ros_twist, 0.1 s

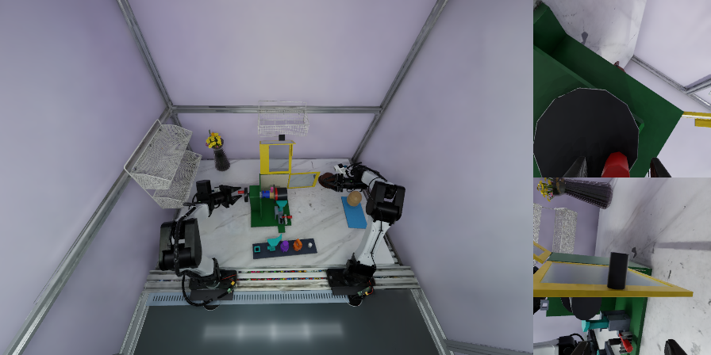R 439 -261 135, 27 92 -30, 15 -34 -93, 43. L 367 208 156, 52 -78 -34, 57 3 82, 39. Camera -126 80 892, 62 -2 -78, -2 -100 1

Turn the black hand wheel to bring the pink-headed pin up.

right_twist: {linear: {x: -0.085, y: 0.033, z: -0.021}, angular: {x: -0.06, y: -0.50, z: 0.30}}
right_gripper: {position: 0.044}
left_twist: {linear: {x: 0.000, y: 0.000, z: 0.000}, angular: {x: 0.00, y: 0.00, z: 0.00}}
left_gripper: {position: 0.036}
